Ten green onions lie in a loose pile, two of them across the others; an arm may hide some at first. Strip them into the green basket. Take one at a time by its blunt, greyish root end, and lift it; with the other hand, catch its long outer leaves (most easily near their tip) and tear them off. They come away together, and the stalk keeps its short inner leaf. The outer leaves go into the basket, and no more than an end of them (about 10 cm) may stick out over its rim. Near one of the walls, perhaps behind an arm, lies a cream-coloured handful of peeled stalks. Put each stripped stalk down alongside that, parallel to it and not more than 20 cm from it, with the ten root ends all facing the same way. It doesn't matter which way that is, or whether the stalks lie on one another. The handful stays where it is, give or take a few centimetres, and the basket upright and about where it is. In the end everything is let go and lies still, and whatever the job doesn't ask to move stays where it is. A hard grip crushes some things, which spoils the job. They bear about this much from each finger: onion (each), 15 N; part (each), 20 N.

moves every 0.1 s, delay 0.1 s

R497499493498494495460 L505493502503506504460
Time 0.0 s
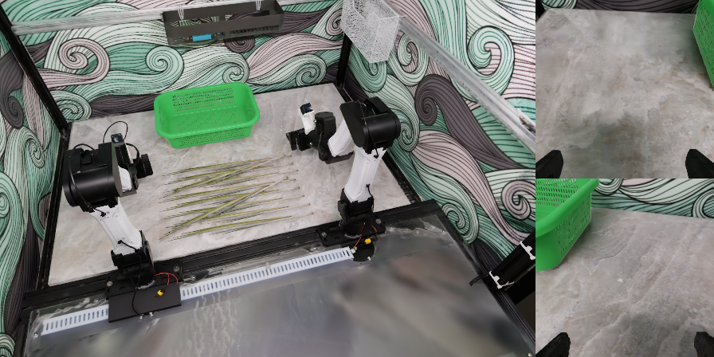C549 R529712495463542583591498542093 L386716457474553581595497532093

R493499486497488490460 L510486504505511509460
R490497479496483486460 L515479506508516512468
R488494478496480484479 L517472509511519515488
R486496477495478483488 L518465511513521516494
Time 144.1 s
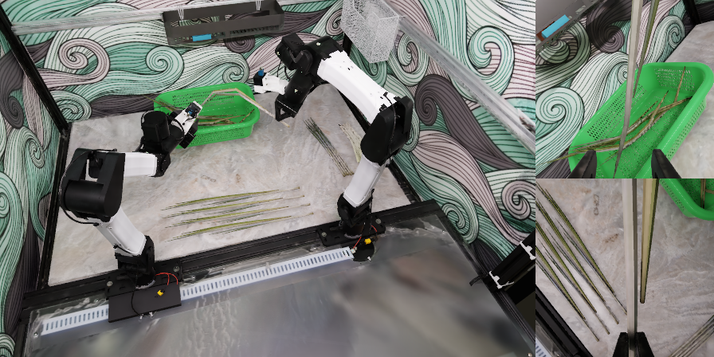C549 R507666455464592515541502591006 L441677473530516594576556466041

R499502501 L501511503497499499500
R499502501 L501511502497499499500
R500502500 L502510502497499499500
R500502500 L501508502
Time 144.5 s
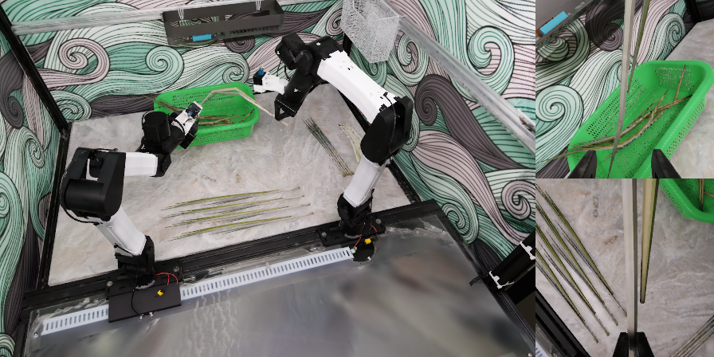C549 R507666456463592515541501591006 L441679473530517594576555466041

R500502500 L500504501
R500502500
R500502500
R500502500
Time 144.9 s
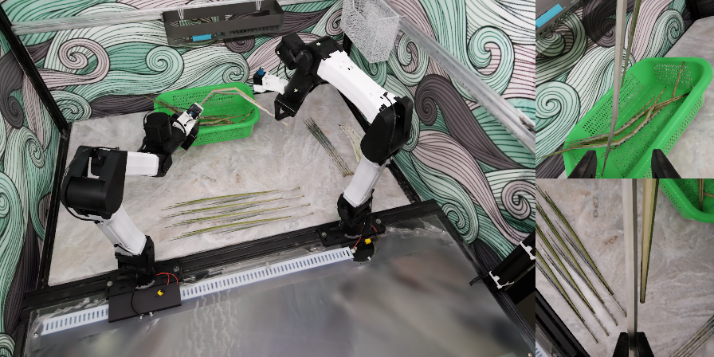C549 R507666456463592515541501591006 L441680473529518594577554466041

R500502500
R500502500
R500502500
R500502500
R500502500
R500502500
R500502500
R500502500
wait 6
L504499514
L508498529
L509497532
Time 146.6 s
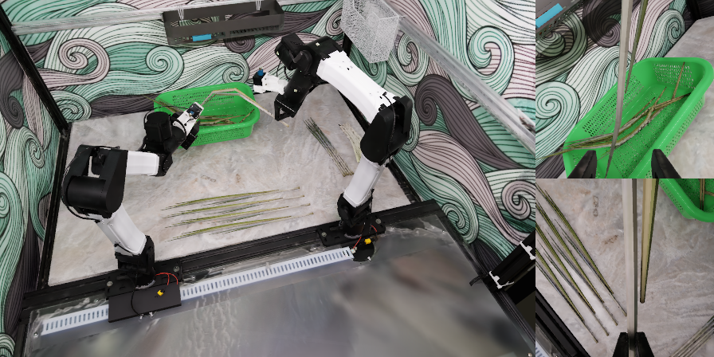C549 R507666456464592515540501591006 L442680477529518594577554466041

L512497533
L513498533
L512500530
L507504518
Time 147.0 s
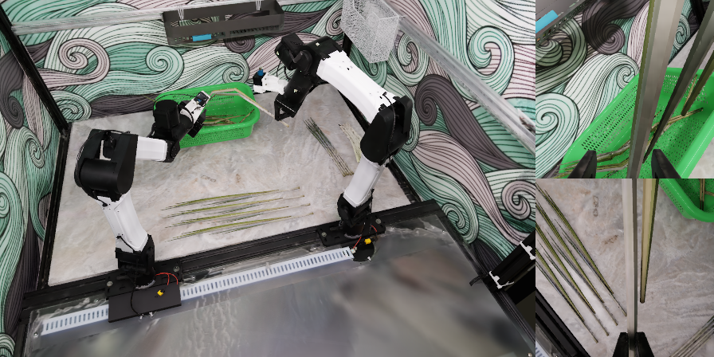C549 R507666456464592515540501591006 L446678487530516594577554466041

L502506505
L500505500498500500464
L500505500498500500464
L500505500498500500483
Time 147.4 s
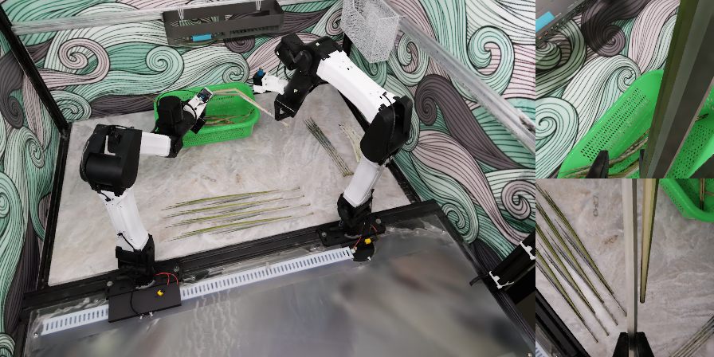C549 R507666456464592515540501591006 L447678490530516594577555466013

L500505500
L500504500
L501504500
R504504502500501499500 L499493506502500507500
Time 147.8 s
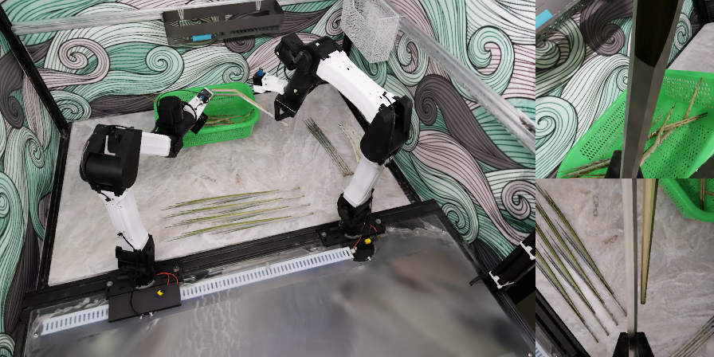C549 R507666456464592515540501591006 L447679490529517594577554466003

R507508504499502499500 L498482512506500515500
R510512506500503499500 L497472517509500521500
R509511507 L495469518511500525500
R508508506502502501500 L494472517510500527500
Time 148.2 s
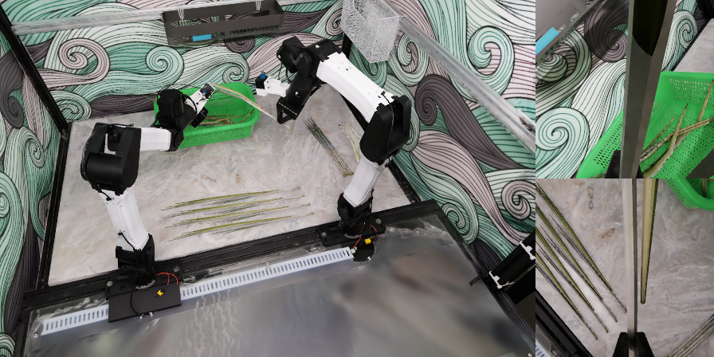C549 R509672457467593513543503590006 L448671494529514595568567470003

R510505506503502501500 L493476517509499528500
R511504505502503500500 L492475517509498528500
R512506504502503500500 L491473518510498528500
R513508503501503499500 L489472519511497527500
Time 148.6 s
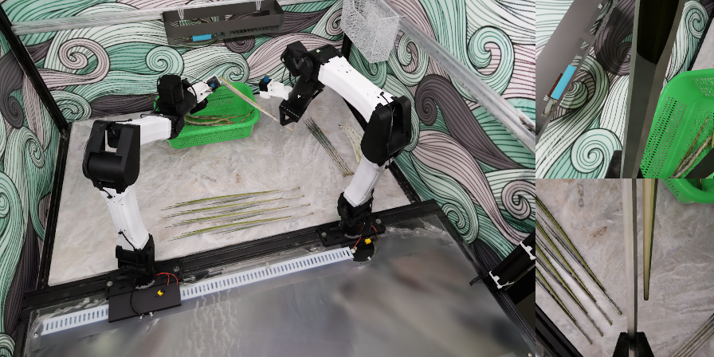C549 R512675460466593514546503589006 L449662499528511595547585476003

R514509502501503498500 L487470519511497527500
R514508504502503499500 L487471519511497527500
R512506506503502499500 L489473518510498528500
R512505507504502500500 L491475518510498529500
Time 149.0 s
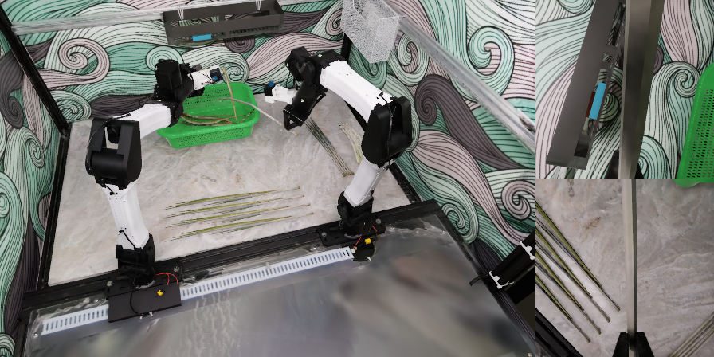C549 R515680460469594512548504587006 L447652505525505597529595487003

R510505508504502500500 L491477518509498529500
R522504507504501500500 L492488516503495523500
R533502507504501501500 L493499514498492517500
R541500505504500501500 L494509513494489512500
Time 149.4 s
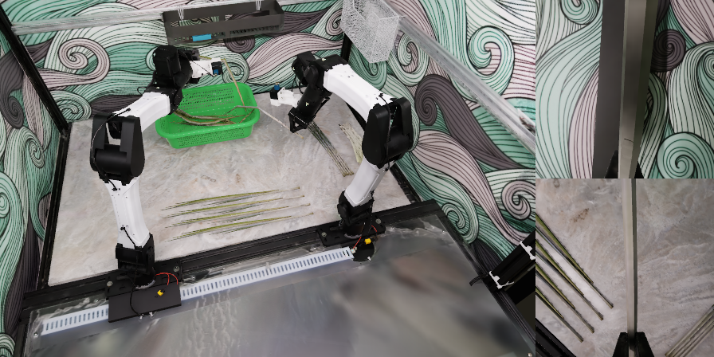C549 R523684463471595514552504585006 L445644511521502598504600497003

R529497501504497501500 L494512510494490508500
R526502501502500500500 L497516510491488507500
R528508502499504499500 L498518511490485508500
R523508501499505499500 L497513509492487506500
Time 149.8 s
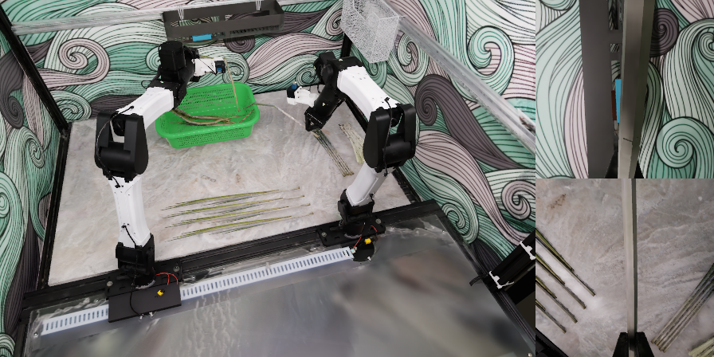C549 R533685465471594516555503584006 L445647514511509599499600491003

R522508504498510498500 L499522511491487507500
R520509507497514496500 L498532514489486508500
R522512510496518495500 L501540517489488508500
R524515511496521494500 L504547516489490508500
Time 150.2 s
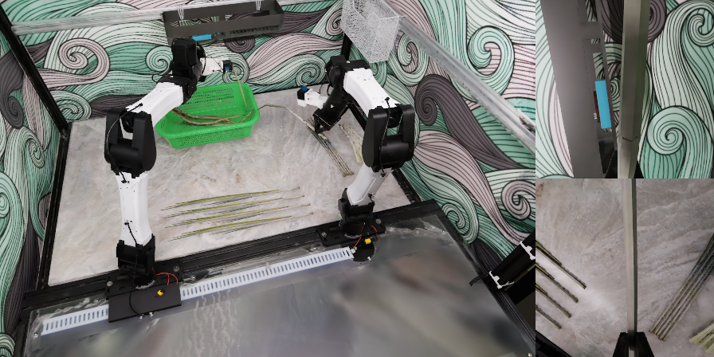C549 R541689467475596516565504576006 L447653519498519598494598481003

R521515510496519494500 L503546513490492508500
R522514510496520494500 L495542512491493507500
R522513512496520494500 L488538511492493507500
R522513511496519494500 L485533510494494506500
